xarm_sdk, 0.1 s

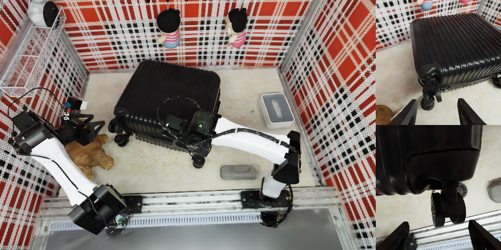R 168 -3 215, 32 6 -95, -33 -93 -16, 78. L 228 322 306, 72 -51 -47, -56 -83 4, 48. Camera -166 17 930, 50 -1 -86, -4 -100 -1
right.set_servo_cartesian([167.7, -2.9, 215.3, -170.2, -16.2, -22.1])
right.set_gripper_position(729)
left.set_servo_cartesian([227.9, 322.0, 306.1, 175.1, -61.5, -29.4])
left.set_gripper_position(455)

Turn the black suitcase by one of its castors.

right.set_servo_cartesian([167.0, -7.3, 191.6, -174.6, -15.7, -20.9])
right.set_gripper_position(738)
left.set_servo_cartesian([228.0, 316.4, 315.6, 176.7, -64.7, -31.9])
left.set_gripper_position(465)
